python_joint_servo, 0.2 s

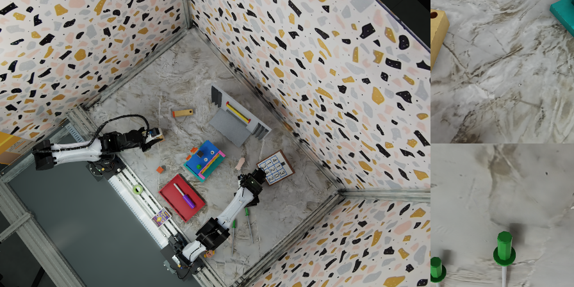R joints 8 125 103 -84 19 -50, 359 -313 77, -21 -36 -91, 87 -50 -1, 35. L joints -26 50 21 -11 -4 -3, 253 193 107, 73 -28 -62, -36 -93 -1, 26. Camera 289 -169 1508, 10 12 -99, 76 -65 0
right.servo_j([0.137, 2.188, 1.790, -1.472, 0.327, -0.865])
right.gripper.move(0.035)
left.servo_j([-0.457, 0.869, 0.369, -0.195, -0.073, -0.059])
left.gripper.move(0.026)

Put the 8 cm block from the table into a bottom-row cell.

right.gripper.move(0.036)
left.servo_j([-0.406, 0.977, 0.551, -0.482, -0.002, 0.089])
left.gripper.move(0.000)
